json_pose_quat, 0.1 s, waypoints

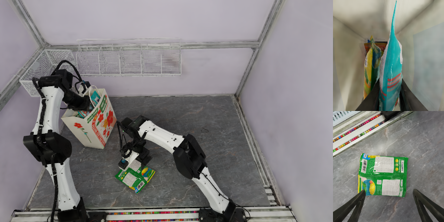R 226 91 87, -35 27 -90, 51 86 6, 96. L 455 313 223, 26 -28 -92, -21 -95 23, 30. Camera -112 -59 881, 64 -1 -77, -2 -100 0
{"right": {"position": [0.226, 0.091, 0.087], "rotation": [0.209, -0.253, -0.941, -0.085], "gripper": 0.096}, "left": {"position": [0.455, 0.313, 0.223], "rotation": [0.132, 0.977, -0.087, 0.146], "gripper": 0.030}}

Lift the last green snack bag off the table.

{"right": {"position": [0.218, 0.083, 0.081], "rotation": [0.227, -0.264, -0.936, -0.055], "gripper": 0.098}, "left": {"position": [0.454, 0.313, 0.224], "rotation": [0.130, 0.977, -0.087, 0.145], "gripper": 0.023}}
